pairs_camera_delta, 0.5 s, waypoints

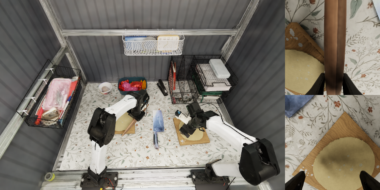R 281 207 860, -9 40 91, 68 -64 35, 88. L -41 159 916, -2 58 81, 80 49 -33, 27. Camera 882, -1 -63 -77

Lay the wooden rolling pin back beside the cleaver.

R: position x=+0 y=+0 z=+0 rotation rx=-0.3 ry=+0.0 rz=-0.3 | L: position x=+47 y=+29 z=-10 rotation rx=-3.2 ry=-16.9 rz=-22.8 grip=-11
